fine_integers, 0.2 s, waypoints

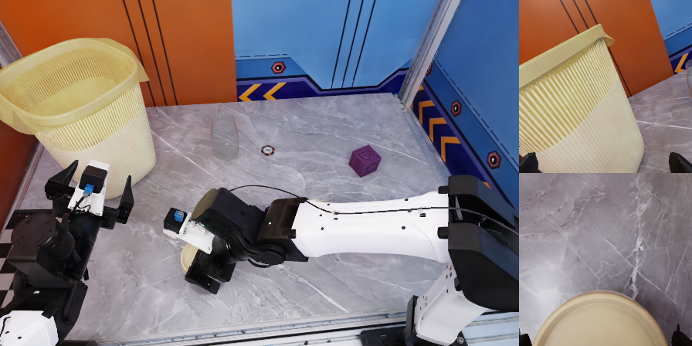R 182 93 110, 25 58 -77, 92 -39 1, 93. L 309 262 223, 99 -14 2, -12 -89 -45, 92. Camera -108 13 714, 62 -7 -78, -11 -99 1
18165,9250,11011,-22106,-14723,-7948,9271,30893,26210,22286,-19625,6160,-20645,9206

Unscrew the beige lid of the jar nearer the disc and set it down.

18157,9254,11011,-22099,-14726,-7941,5290,30892,26204,22284,-19625,6163,-20646,9340
